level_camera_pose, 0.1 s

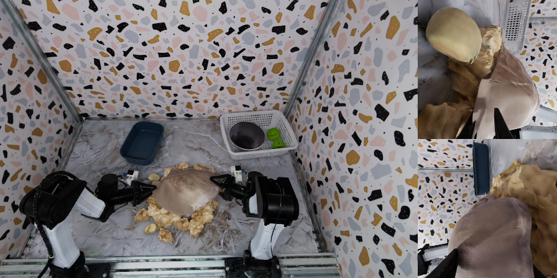R 53 848 447, -89 19 42, 19 98 -6, 60. L -205 877 428, 86 31 41, 26 -95 16, 17. Camera 930, 3 78 63, 100 -4 0
R513712362411519542519598494060 L449719357586531541526405516017

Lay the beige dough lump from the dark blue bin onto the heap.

R513714361413523543520597490056 L447720360582532548528405516013
